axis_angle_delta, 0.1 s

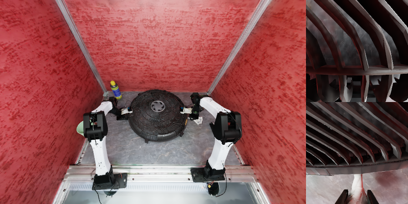R 383 -307 67, -1 -4 -100, 90 -43 1, 20. L 448 253 17, 6 -50 -87, -99 -14 1, 27. Camera -25 52 797, 63 -4 -77, -6 -100 1

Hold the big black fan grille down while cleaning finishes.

right position: -2.2 0.8 0.3; rotation: 0.98 -0.03 0.22 1.9; gripper: 0.0
left position: -0.2 0.0 -0.6; rotation: 0.45 0.80 0.39 0.3; gripper: 1.0
